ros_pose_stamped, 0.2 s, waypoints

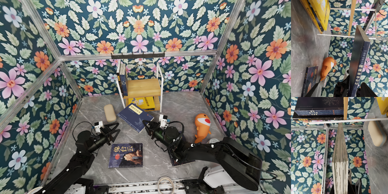R 286 -7 220, 70 71 2, 2 1 -100, 8. L 279 153 193, 69 -72 -13, 13 -5 99, 55. Camera -99 0 821, 70 -3 -71, -6 -100 -2
right_pose: {position: {x: 0.2863, y: -0.0068, z: 0.2199}, orientation: {x: -0.650, y: 0.263, z: -0.271, w: 0.659}}
right_gripper: {position: 0.0084}
left_pose: {position: {x: 0.2790, y: 0.1530, z: 0.1932}, orientation: {x: 0.689, y: 0.300, z: 0.228, w: 0.619}}
left_gripper: {position: 0.0555}

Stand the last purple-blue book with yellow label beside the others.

right_pose: {position: {x: 0.2933, y: -0.0057, z: 0.2210}, orientation: {x: -0.652, y: 0.268, z: -0.273, w: 0.654}}
right_gripper: {position: 0.0000}
left_pose: {position: {x: 0.2920, y: 0.1478, z: 0.2287}, orientation: {x: 0.641, y: 0.276, z: 0.281, w: 0.659}}
left_gripper: {position: 0.0558}
